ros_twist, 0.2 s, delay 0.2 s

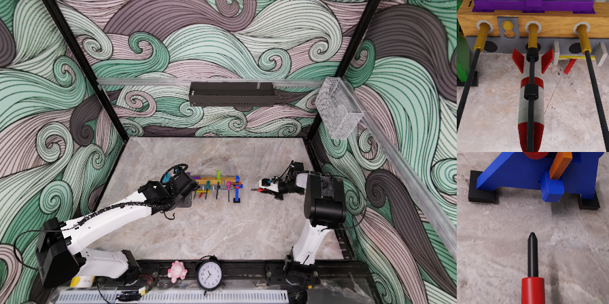R 347 -229 51, 23 75 -62, 96 -8 26, 13. L 249 126 169, 53 0 -85, 1 -100 1, 37. Camera -134 -53 896, 65 -1 -76, 0 -100 1

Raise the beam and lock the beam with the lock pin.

right_twist: {linear: {x: -0.020, y: 0.057, z: 0.009}, angular: {x: -0.02, y: -0.22, z: 0.11}}
right_gripper: {position: 0.000}
left_twist: {linear: {x: 0.000, y: 0.000, z: 0.000}, angular: {x: 0.00, y: 0.00, z: 0.00}}
left_gripper: {position: 0.037}
